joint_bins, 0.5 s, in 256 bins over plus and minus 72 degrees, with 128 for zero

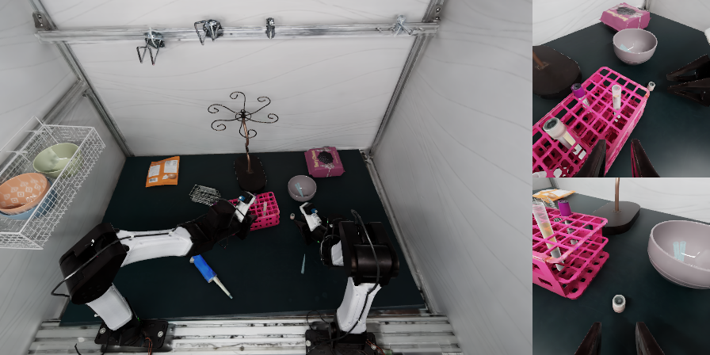R joints 1 108 27 54 -36 -16, 386 -200 37, 71 59 -37, 64 -77 0, 34. L joints -45 99 53 15 -6 -4, 350 -23 114, 67 -53 -52, -62 -79 1, 26. Camera -112 -110 876, 64 5 -77, 6 -100 -1

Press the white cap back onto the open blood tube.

128 128 128 128 128 128 94 128 134 133 129 128 128 69
